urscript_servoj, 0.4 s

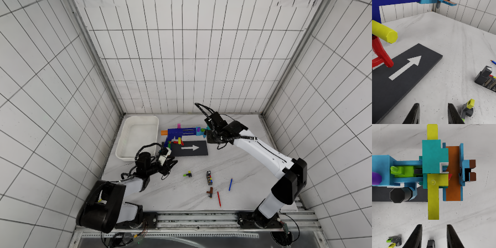R joints 38 97 93 -59 16 33, 350 -89 226, 52 5 -85, 3 -100 -4, 26. L joints -11 76 14 38 42 7, 274 125 116, 51 -81 -30, -81 -57 16, 26. Camera -120 61 893, 65 0 -76, 0 -100 0
servoj([0.6559, 1.6889, 1.6197, -1.0261, 0.2817, 0.5826]) # right
rq_move(184) # right
servoj([-0.2007, 1.3285, 0.2455, 0.6703, 0.7292, 0.1150]) # left
rq_move(183) # left

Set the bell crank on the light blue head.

rq_move(182) # right
servoj([-0.2864, 1.5279, 0.2311, 0.8970, 0.8913, 0.2933]) # left
rq_move(182) # left
